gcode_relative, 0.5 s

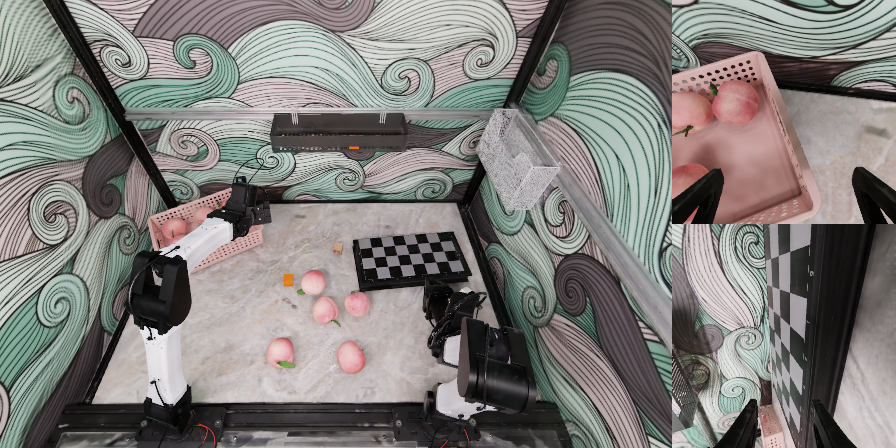R 338 -337 83, 94 9 -32, -32 -3 -95, 37. L 566 211 150, 76 16 -64, 18 -98 -3, 94. Camera -124 -68 902, 65 0 -76, 0 -100 0

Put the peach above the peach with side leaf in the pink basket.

T1 G91 G1 X0.0 Y0.0 Z0.0 A0.0 B0.0 C0.0 S36.4
T2 G91 G1 X-100.8 Y-109.1 Z-12.5 A-2.4 B10.5 C-5.9 S94.6
